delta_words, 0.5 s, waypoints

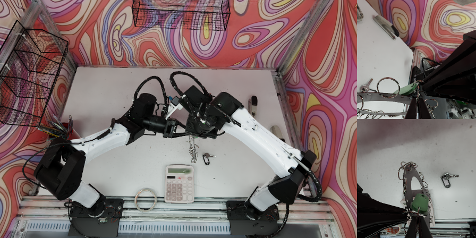R 73 696 351, -13 96 24, 97 18 -19, 2. L 44 713 358, 96 21 -16, 7 -79 -61, 2. Camera 932, 1 87 50, 100 -1 0

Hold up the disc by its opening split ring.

R away 2 tipaway 1 tipleft 1 close 2 L left 2 down 4 near 2 tipnear 1 close 2
